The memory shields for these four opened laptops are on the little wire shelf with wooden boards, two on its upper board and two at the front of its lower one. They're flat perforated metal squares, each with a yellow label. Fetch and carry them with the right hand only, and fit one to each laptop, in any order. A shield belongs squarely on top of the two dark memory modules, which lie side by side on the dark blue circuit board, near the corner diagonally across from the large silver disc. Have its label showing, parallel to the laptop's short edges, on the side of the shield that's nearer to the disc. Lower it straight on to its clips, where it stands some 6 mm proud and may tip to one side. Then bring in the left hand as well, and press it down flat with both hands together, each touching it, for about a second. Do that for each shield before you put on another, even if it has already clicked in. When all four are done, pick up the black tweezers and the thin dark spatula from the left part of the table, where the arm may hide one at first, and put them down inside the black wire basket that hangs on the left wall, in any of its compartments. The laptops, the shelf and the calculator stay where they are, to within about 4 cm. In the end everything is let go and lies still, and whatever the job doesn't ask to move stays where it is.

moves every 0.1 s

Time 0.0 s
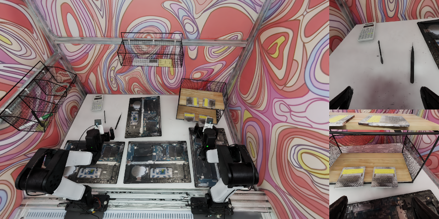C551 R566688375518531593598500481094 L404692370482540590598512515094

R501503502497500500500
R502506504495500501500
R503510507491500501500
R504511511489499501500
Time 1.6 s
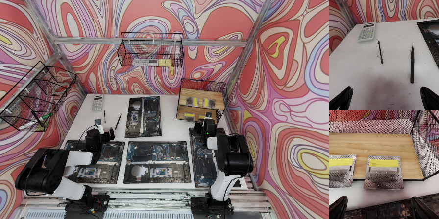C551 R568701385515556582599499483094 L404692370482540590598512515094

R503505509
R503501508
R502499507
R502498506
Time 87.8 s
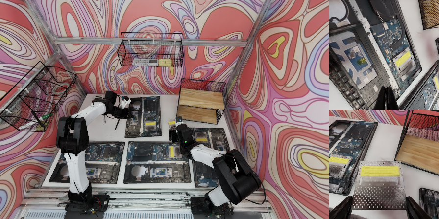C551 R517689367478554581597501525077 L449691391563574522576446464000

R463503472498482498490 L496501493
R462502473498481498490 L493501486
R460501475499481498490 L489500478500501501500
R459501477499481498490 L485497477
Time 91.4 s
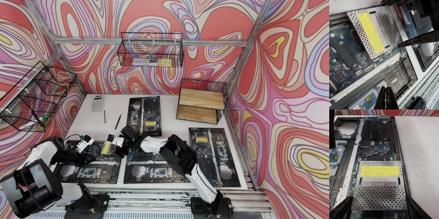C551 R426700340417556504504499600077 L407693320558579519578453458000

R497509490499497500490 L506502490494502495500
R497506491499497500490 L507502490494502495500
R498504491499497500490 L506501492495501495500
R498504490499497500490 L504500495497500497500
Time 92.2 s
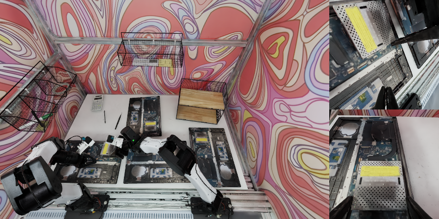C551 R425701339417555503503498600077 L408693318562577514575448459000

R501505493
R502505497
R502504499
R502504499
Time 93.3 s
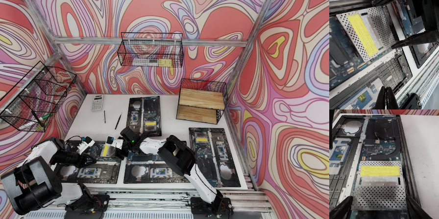C551 R425702337417556501501499600077 L409693318562577514575448459000

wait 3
R500501500
R500504500499500499490
R500506500499501498490
R499508499
R499508500
R498506500
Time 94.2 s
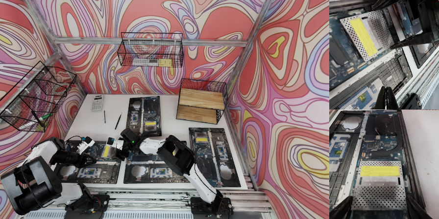C551 R426705337418558500501501600077 L408693318562577514575448459000

R498505500
R497504501
R498503501
R498503501
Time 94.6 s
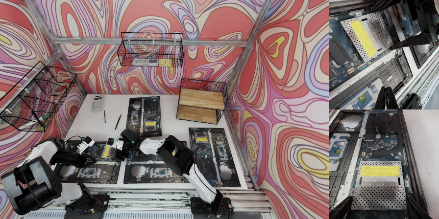C551 R426705337418558500501501600077 L408693318562577514575448459000

R498502501
R498502501
R499503501
R499502501
R499502501
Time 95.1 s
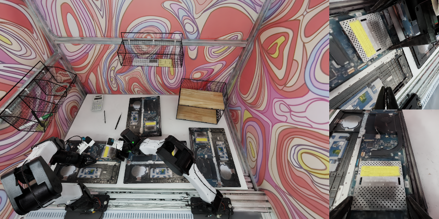C551 R425706337418558501501500600077 L408693318562577514575448459000

hold
hold
hold
R500500500499500499508
hold
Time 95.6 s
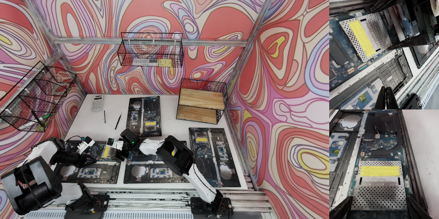C551 R425706337418558501501500600077 L408693318562577514575448459000

R500500500500500499514
hold
R500499501500500499496
R499497501500500500491
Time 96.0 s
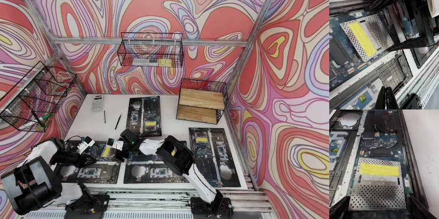C551 R425706337419558501502500600083 L408693318562577514575448459000

R499497500500500500508
R499497500500499500513
R499489501501499502507
R498481502502500503500
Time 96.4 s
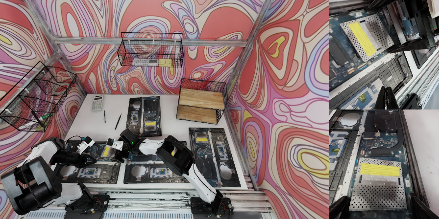C551 R425706337419559501501500600092 L408693318562577514575448459000

R497470503503500505500 L500500501
R496460504504500507500 L501500502
R495455505504500507500 L502500506
R494450506505500507500 L503501510
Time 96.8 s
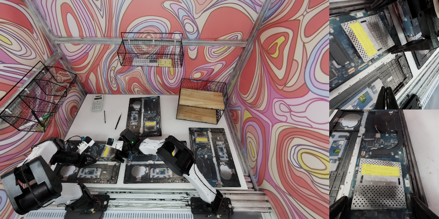C551 R426705336419559501501501600092 L408693318562577514575447460000

R494454507504500506500 L504501516
R495461508503500504500 L504501521
R496468507502500502460 L503500525
R497473507502500501460 L501498528503500501500
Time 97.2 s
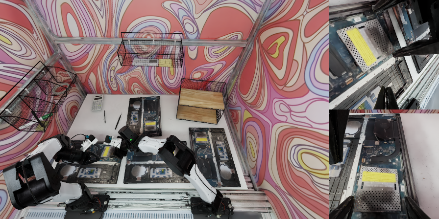C551 R424700337419559501502501600064 L411695322563577512574445461000

R498477506501500500460 L501498529503500501500
R499482506501500500460 L501498529503499501500
R499486506501500499460 L502499528503499501500
R500490506501500499475 L502500527503499501500
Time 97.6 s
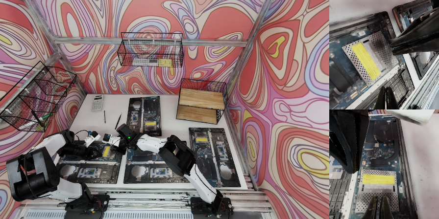C551 R424697338420561500502502600007 L413696327563577511574445461000

R500497507501500499493 L501504524504499501500
R500505507 L500507521504500501500
R501513506 L499512517504500502500
R501516506 L499515513503500502500
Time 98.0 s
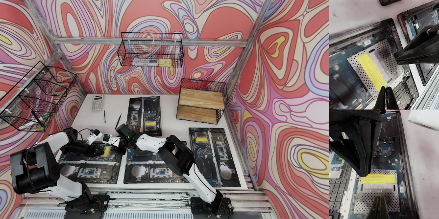C551 R423700338422563499502504600000 L413699332563577512574445461000

R500514507 L499516509503500502500
R499512507503500502500 L499516506
R500507507504500502500 L499511505
R501507506504500502500 L499509505503501501500
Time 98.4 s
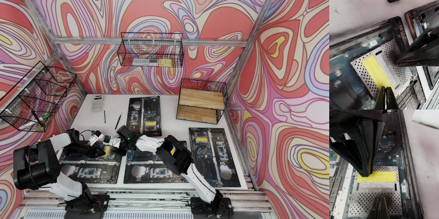C551 R423704338423563499502504600000 L413704333563577513574446461000

R501506506503500502500 L499508505503501501500
R502507505503499502500 L500507504
R503510505 L500507503
R504514504 L499509502
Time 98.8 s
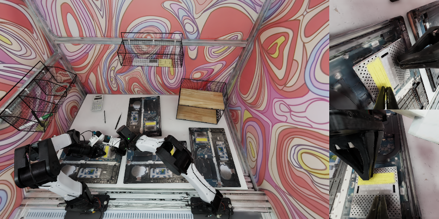C551 R422703339421562500501502600000 L413705333563576514574445461000

R505515503 L498508502
R506517503 L498509501501502502500
R508519502 L497510501501502502500
R508519502 L497510501501502503500
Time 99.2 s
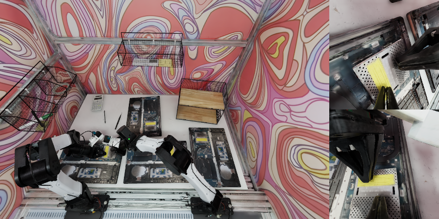C551 R422703339420560500501501600000 L414706333565575514573444462000

R508518502 L497510500501503503500
R509518502 L497510500502503504500
R509518502 L496510501502503504500
R509518502 L497510500502503505500
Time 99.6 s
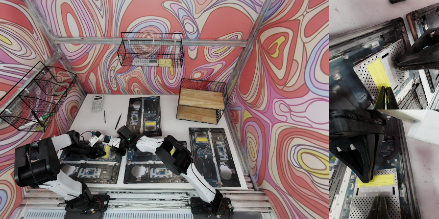C551 R422703339420559500500500600000 L414706334565574515573443462000

R509518502500501497500 L496510500501504505500
R509518502499501497500 L496510500501504505500
R508517501499501496500 L496510501501503505500
R508516501498501495500 L496510500501503505500
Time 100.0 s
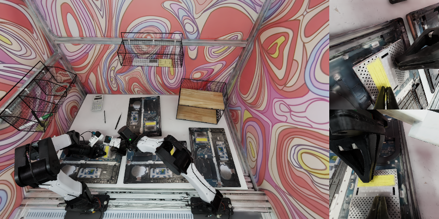C551 R422703339418557500499499600000 L414706334566574515573443462000

R508516501498502494500 L495509501501503505500
R508516501498502494500 L495510501501503505500
R507514501498502495500 L495509500501503505500
R507514501498502495500 L495509500501503505500
R507514501498502495500 L495509500501503505500
R507514501498502495500 L496509500501503505500
R507514501498502495500 L496509500501503505500
R507514501498502495500 L496509500501503505500
R507514501498502495500 L496509500500503505500
R507514501498502495500 L496509500500503505500
R507514501498502495500 L496509500500503505500
R507514501498502495500 L495509500501503505500
R507515501498502495500 L495510500501503505500
R507515501498502495500 L495510500501503505500
